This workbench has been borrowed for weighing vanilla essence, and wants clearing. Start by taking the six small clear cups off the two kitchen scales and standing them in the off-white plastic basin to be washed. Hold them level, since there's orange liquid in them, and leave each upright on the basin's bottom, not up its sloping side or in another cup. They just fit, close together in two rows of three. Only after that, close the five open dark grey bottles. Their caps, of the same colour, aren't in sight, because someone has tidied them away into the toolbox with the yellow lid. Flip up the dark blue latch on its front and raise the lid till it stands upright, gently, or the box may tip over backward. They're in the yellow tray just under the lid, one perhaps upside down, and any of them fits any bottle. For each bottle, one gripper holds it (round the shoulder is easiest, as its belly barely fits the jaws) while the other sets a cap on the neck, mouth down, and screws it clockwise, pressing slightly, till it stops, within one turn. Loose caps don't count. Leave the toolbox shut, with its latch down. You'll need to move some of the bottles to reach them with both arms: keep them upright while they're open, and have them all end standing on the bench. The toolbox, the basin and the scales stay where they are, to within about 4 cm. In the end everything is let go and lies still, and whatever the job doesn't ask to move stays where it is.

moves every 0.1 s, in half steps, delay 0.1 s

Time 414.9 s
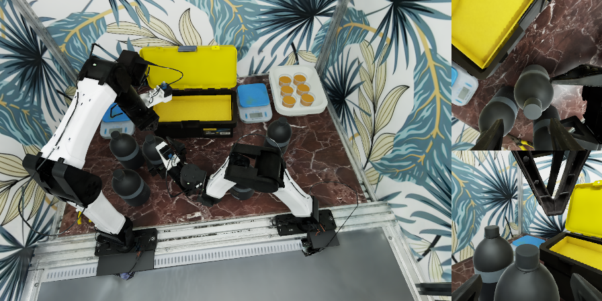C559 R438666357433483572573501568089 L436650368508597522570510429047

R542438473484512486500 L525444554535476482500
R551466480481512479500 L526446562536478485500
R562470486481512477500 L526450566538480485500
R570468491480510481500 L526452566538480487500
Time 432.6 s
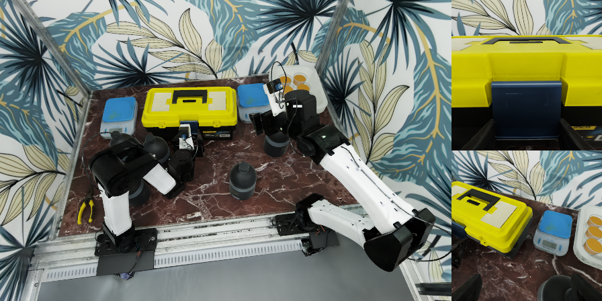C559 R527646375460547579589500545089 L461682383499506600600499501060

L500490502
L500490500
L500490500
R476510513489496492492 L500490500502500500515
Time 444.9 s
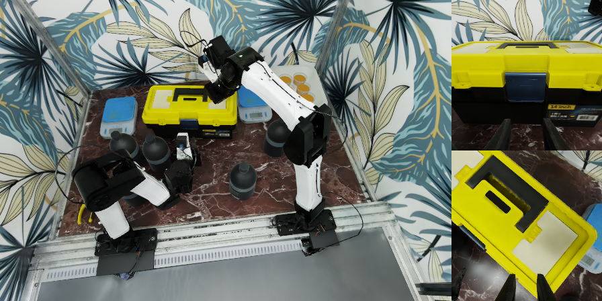C559 R488654397468587539578500563020 L461678371499505600600499501032

R498496500
R498496500
R498496500
hold
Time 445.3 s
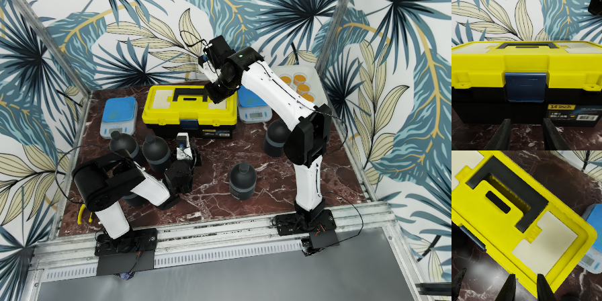C559 R488654397468586539578500563020 L461678371499505600600499501032

hold
hold
hold
hold
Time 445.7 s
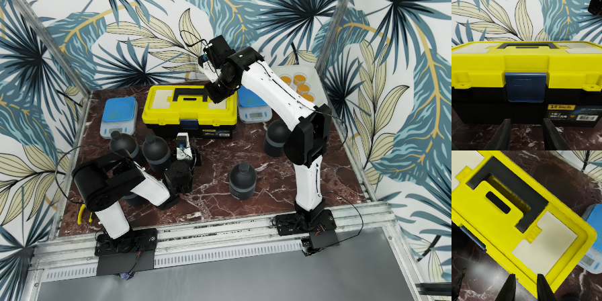C559 R488654397468586539578500563020 L461678371499505600600499501032

done
